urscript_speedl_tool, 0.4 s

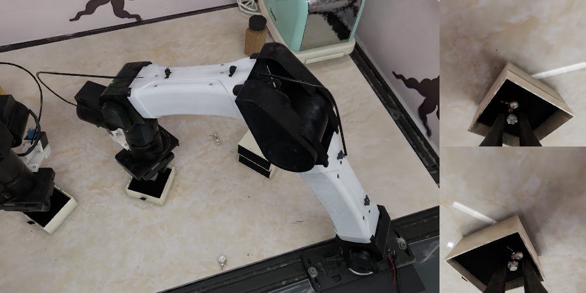R -127 663 352, 2 100 -1, 67 0 74, 19. L -340 665 281, 0 100 -1, 100 0 2, 18. Camera 700, 0 85 53, 100 0 0

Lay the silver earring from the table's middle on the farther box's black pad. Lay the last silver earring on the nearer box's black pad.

speedl(in_tool([-0.048, -0.007, -0.077, 0.00, 0.00, 0.15]), a=5) # right
rq_move(205) # right
speedl(in_tool([-0.001, 0.007, -0.055, -0.01, -0.01, 0.00]), a=5) # left
rq_move(206) # left
